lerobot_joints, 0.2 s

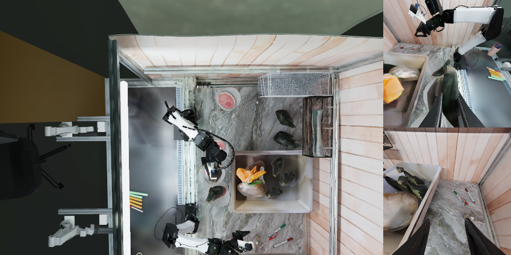R joints -17 58 51 -21 -23 -13, 339 -337 260, 88 16 -44, 17 -99 -1, 60. L joints -40 60 80 -59 43 24, 120 56 358, 0 -88 -47, -100 -4 9, 23. Camera 44 358 2020, -1 -3 -100, 100 -2 -1
{"right_j1.pos": -16.5, "right_j2.pos": 58.5, "right_j3.pos": 51.2, "right_j4.pos": -21.5, "right_j5.pos": -23.4, "right_j6.pos": -12.8, "right_grip.pos": 63, "left_j1.pos": -39.7, "left_j2.pos": 60.1, "left_j3.pos": 79.7, "left_j4.pos": -59.4, "left_j5.pos": 43.0, "left_j6.pos": 23.8, "left_grip.pos": 25}

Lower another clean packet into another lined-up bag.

{"right_j1.pos": -16.5, "right_j2.pos": 58.5, "right_j3.pos": 51.2, "right_j4.pos": -21.5, "right_j5.pos": -23.4, "right_j6.pos": -12.8, "right_grip.pos": 63, "left_j1.pos": -43.5, "left_j2.pos": 58.9, "left_j3.pos": 76.0, "left_j4.pos": -57.0, "left_j5.pos": 38.6, "left_j6.pos": 22.9, "left_grip.pos": 0}
